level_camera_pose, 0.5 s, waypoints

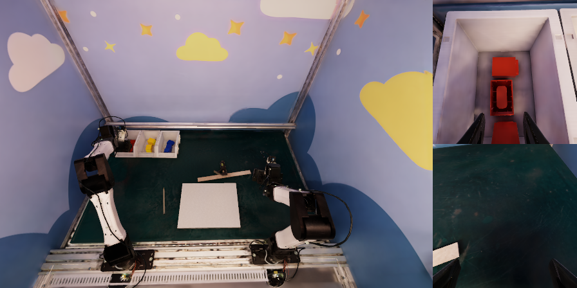R 288 832 537, 13 62 77, 98 2 -18, 97. L -514 831 715, -1 76 65, 100 1 0, 43. Camera 891, 2 74 67, 100 -3 0
R572708384513562577598502482097 L371708429499576565600501500043

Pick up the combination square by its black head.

R553704391505580560600498494054 L372687428500577564600501500043
